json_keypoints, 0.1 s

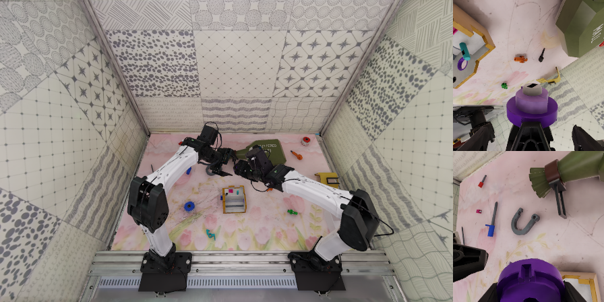R 337 -4 186, 59 43 -68, -3 -83 -56, 53. L 339 32 207, 8 -71 -70, 81 -36 47, 74. Camera -128 62 882, 63 0 -77, 0 -100 0
{"right": {"points": [265.7, -55.6, 267.1, 338.0, 26.8, 206.0, 335.5, -34.1, 165.1]}, "left": {"points": [328.6, 118.1, 290.9, 376.5, 15.6, 229.4, 301.1, 49.4, 185.5]}}

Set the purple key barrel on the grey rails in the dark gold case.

{"right": {"points": [265.7, -55.6, 267.0, 337.4, 9.5, 194.4, 336.3, -17.0, 176.6]}, "left": {"points": [330.6, 106.2, 281.5, 378.6, 3.6, 220.4, 304.1, 37.5, 175.9]}}
